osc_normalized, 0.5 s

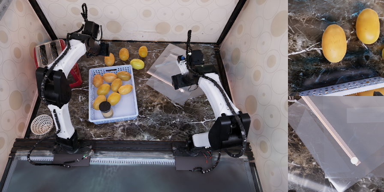R 309 -242 176, 39 14 -91, 32 -95 -1, 82. L 485 191 178, 48 -11 -87, 0 -99 13, 79. Camera -180 -44 940, 46 -1 -89, 1 -100 2

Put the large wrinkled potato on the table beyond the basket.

[0.002, 0.000, 0.002, 0.000, 0.000, 0.000, -0.74, 0.002, 0.002, 0.001, 0.000, 0.000, 0.000, -0.67]
